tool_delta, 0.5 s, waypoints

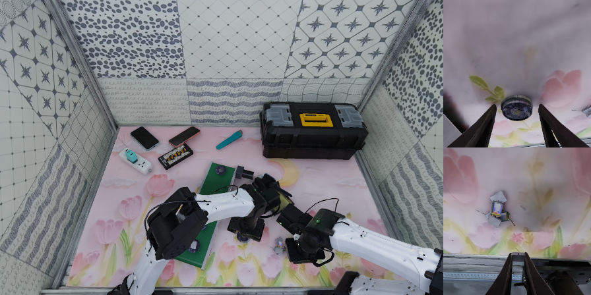R 242 826 231, 0 100 0, 100 0 7, 16. L 83 870 323, -1 100 -1, 94 1 -34, 63. Camera 887, 0 77 64, 100 0 0

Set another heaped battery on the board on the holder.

R501498500500500500496 L500496469500500500501
